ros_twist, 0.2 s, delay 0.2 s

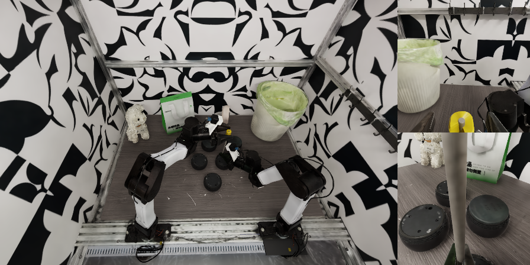R 358 -58 99, 61 75 -24, 77 -63 0, 5. L 357 -65 294, 7 -100 3, -100 -7 -1, 54. Camera -129 98 898, 63 -3 -78, -2 -100 2

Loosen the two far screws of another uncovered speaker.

right_twist: {linear: {x: 0.000, y: 0.000, z: 0.000}, angular: {x: 0.00, y: 0.00, z: 0.00}}
right_gripper: {position: 0.000}
left_twist: {linear: {x: 0.017, y: -0.006, z: 0.055}, angular: {x: 0.12, y: -0.14, z: -0.21}}
left_gripper: {position: 0.054}
